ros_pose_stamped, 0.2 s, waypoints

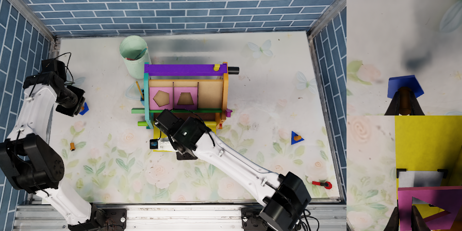R 249 -10 102, 2 0 -100, 100 3 2, 16. L 410 396 57, 2 1 -100, 94 -35 1, 14. Camera 154 18 868, 26 2 -97, -1 -100 -2
right_pose: {position: {x: 0.2493, y: -0.0098, z: 0.1019}, orientation: {x: 0.698, y: 0.716, z: 0.007, w: 0.005}}
right_gripper: {position: 0.0159}
left_pose: {position: {x: 0.4097, y: 0.3962, z: 0.0572}, orientation: {x: 0.820, y: 0.572, z: 0.010, w: 0.001}}
left_gripper: {position: 0.0136}

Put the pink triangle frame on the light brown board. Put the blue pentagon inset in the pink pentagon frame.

right_pose: {position: {x: 0.2489, y: -0.0598, z: 0.2119}, orientation: {x: 0.608, y: 0.791, z: 0.059, w: 0.045}}
right_gripper: {position: 0.0000}
left_pose: {position: {x: 0.4293, y: 0.3460, z: 0.1272}, orientation: {x: 0.931, y: 0.349, z: 0.103, w: -0.041}}
left_gripper: {position: 0.0000}
